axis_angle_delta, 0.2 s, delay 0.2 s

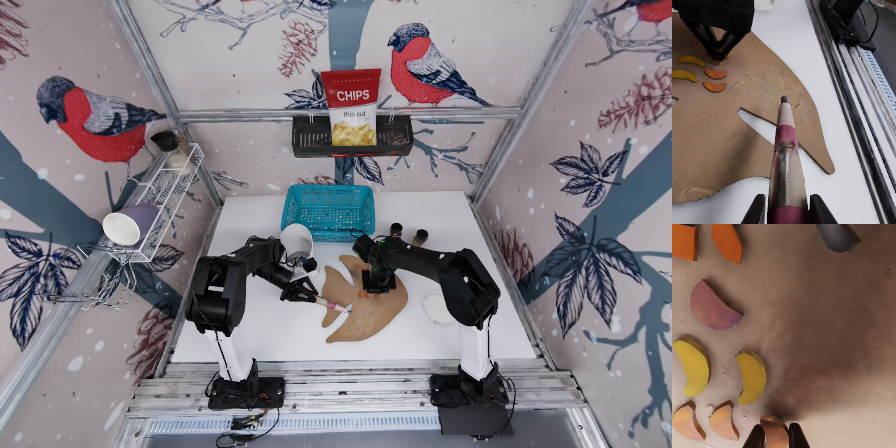R 289 -79 28, -2 -1 -100, 0 -100 1, 12. L 243 129 103, -29 -80 -52, -94 12 33, 24. Camera -118 60 891, 63 -1 -77, -1 -100 0

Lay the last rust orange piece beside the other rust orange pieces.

right position: 0.0 0.2 -0.9; rotation: 0.39 -0.37 0.84 0.3; gripper: 0.0
left position: 0.0 0.0 0.0; gripper: 0.0
